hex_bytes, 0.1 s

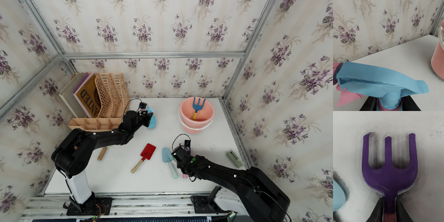R 112 778 281, 3 87 49, 100 1 -7, 16. L -109 653 534, 46 27 84, 88 0 -48, 33. Camera 795, 0 76 65, 100 0 0

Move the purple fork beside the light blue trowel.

800800800800800800FFF800800800800800800FFF
